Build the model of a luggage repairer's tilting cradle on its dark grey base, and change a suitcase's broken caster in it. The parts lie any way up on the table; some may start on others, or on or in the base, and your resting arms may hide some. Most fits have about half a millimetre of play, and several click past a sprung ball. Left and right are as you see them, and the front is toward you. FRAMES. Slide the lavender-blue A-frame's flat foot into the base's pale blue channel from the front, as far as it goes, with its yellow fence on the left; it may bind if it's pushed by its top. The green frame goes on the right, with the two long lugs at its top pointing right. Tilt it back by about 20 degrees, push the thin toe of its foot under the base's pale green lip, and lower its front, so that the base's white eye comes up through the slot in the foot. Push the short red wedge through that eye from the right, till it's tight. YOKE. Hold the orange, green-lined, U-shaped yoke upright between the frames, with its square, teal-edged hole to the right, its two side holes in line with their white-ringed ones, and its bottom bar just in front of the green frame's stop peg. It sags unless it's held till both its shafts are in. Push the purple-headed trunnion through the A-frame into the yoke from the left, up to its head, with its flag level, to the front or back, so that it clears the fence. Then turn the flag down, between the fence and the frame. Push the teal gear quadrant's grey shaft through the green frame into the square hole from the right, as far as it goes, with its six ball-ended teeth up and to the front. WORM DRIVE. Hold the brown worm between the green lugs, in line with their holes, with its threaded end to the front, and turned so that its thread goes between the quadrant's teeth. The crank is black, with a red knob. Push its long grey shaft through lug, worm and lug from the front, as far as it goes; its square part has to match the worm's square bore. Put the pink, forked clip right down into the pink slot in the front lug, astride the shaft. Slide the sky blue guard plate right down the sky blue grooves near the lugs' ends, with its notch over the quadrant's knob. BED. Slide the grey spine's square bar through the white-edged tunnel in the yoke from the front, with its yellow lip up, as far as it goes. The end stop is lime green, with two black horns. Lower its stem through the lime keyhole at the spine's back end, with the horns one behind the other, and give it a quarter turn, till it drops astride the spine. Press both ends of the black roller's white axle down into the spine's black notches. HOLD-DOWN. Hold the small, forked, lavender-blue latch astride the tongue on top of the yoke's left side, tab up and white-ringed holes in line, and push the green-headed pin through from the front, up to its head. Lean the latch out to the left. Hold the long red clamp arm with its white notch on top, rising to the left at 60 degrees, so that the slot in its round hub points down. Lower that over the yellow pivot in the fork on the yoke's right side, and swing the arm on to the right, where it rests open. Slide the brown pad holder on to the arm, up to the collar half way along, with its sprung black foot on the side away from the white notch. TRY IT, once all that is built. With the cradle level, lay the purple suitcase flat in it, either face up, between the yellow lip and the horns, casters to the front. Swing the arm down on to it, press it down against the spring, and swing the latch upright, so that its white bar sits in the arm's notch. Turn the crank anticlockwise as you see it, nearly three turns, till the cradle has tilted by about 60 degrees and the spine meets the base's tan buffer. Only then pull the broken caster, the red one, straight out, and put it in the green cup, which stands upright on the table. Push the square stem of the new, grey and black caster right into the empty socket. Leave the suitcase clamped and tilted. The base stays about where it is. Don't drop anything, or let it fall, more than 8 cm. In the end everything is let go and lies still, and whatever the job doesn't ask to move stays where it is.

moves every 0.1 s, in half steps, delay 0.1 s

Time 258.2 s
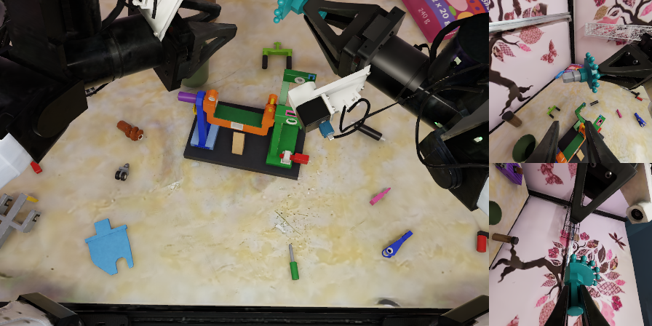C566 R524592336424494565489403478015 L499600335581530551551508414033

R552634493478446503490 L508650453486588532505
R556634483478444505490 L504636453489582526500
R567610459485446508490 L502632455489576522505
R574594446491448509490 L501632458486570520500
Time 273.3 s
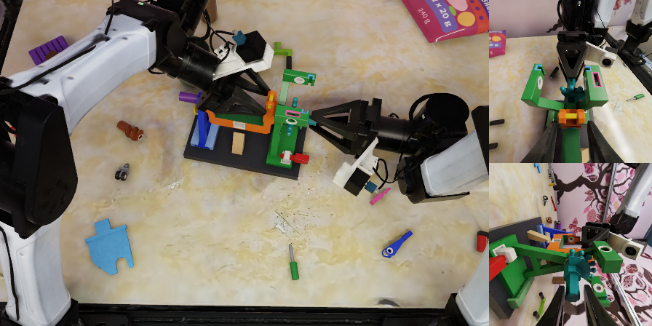C566 R532649331402498522503400503026 L512646336585549482480498402037

R525504487 L474484499498502498500
R523504489 L478486501
R521502491 L480492499496500499500
R521504491498500500500 L480492499
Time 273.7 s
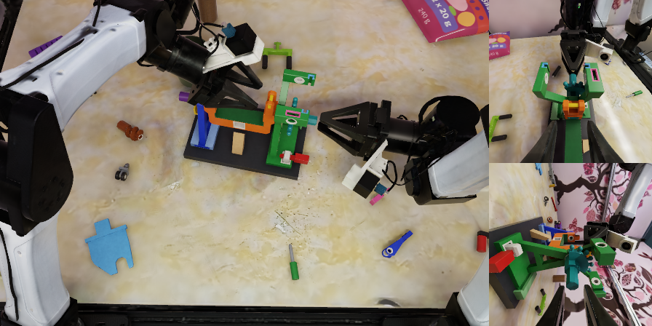C566 R536649330402497522503400503026 L509643338585549483480500402037

R521504491 L480494501
R517506490 L482492500498500496500
R511506493 L488496500
R505506493 L493502495
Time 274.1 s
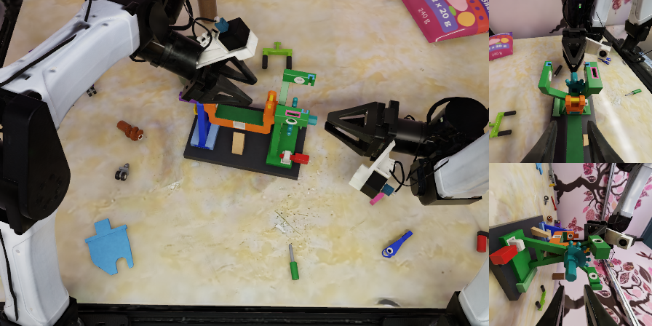C566 R538649330403497522504400502026 L507642339585549484481501402037

R503506494 L495502493494502497500
R503506494 L495502493494502497500
R503506494 L495502493494502497500
R503506496 L495502495
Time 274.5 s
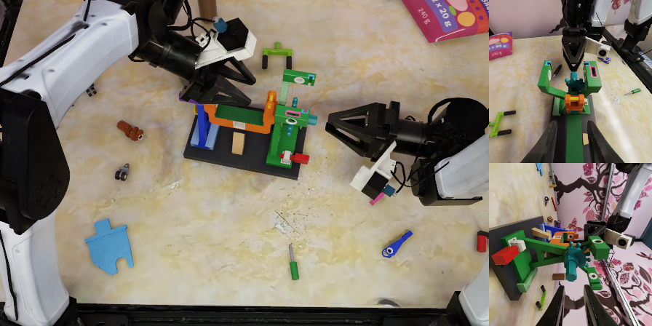C566 R539649329402497522504400503026 L506642338585549483480500402037

R504504498 L498502496
hold
hold
hold
